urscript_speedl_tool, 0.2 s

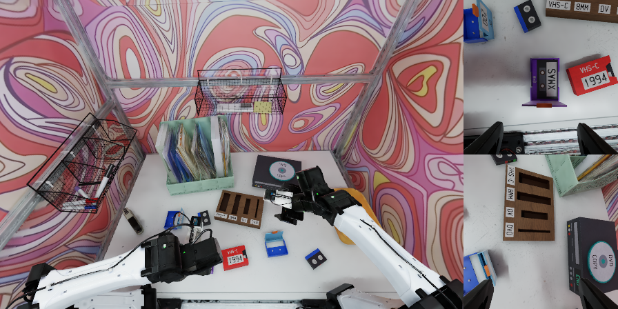R 152 644 378, -45 78 44, 23 -38 90, 82. L -135 666 214, 2 91 42, 99 4 -13, 72. Camera 843, -2 71 70, 100 3 0

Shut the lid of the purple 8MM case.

speedl(in_tool([0.000, 0.000, 0.000, 0.00, 0.00, 0.00]), a=5) # right
rq_move(23) # right
speedl(in_tool([0.002, -0.003, 0.000, -0.01, 0.01, -0.02]), a=5) # left
rq_move(49) # left
